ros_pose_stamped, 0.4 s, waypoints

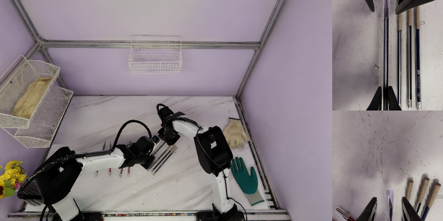R 374 -74 41, 13 16 -98, -63 -75 -21, 35. L 275 9 45, 37 -31 -88, -64 -77 -1, 6. Camera -117 -57 906, 63 -2 -78, -1 -100 1
right_pose: {position: {x: 0.3745, y: -0.0743, z: 0.0410}, orientation: {x: -0.935, y: 0.338, z: -0.034, w: 0.099}}
right_gripper: {position: 0.0346}
left_pose: {position: {x: 0.2747, y: 0.0093, z: 0.0449}, orientation: {x: 0.910, y: -0.330, z: 0.235, w: 0.082}}
left_gripper: {position: 0.0057}

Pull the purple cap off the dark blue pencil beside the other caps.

right_pose: {position: {x: 0.3736, y: -0.0751, z: 0.0367}, orientation: {x: -0.936, y: 0.338, z: -0.031, w: 0.094}}
right_gripper: {position: 0.0340}
left_pose: {position: {x: 0.2749, y: 0.0091, z: 0.0451}, orientation: {x: 0.910, y: -0.330, z: 0.236, w: 0.083}}
left_gripper: {position: 0.0001}
